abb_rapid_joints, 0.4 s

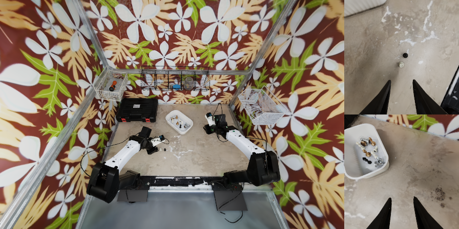R joints 10 81 54 -24 -6 -7, 369 -215 139, 59 21 -77, 34 -94 0, 45. L joints -17 70 40 -42 19 44, 220 176 84, 19 -41 -89, -90 -43 1, 45. Camera -116 66 895, 63 -1 -78, 0 -100 1
T_ROB_R: MoveAbsJ [10.3,81.1,54.3,-23.9,-5.6,-7.1], vmax, fine, tool0;
T_ROB_R: g_MoveTo 45.0;
T_ROB_L: MoveAbsJ [-17.3,69.6,40.3,-41.6,19.5,43.7], vmax, fine, tool0;
T_ROB_L: g_MoveTo 45.4;

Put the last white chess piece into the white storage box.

T_ROB_R: MoveAbsJ [10.3,81.1,54.3,-23.9,-5.6,-7.0], vmax, fine, tool0;
T_ROB_R: g_MoveTo 45.8;
T_ROB_L: MoveAbsJ [-19.3,72.9,38.5,-35.6,18.7,41.7], vmax, fine, tool0;
T_ROB_L: g_MoveTo 45.7;
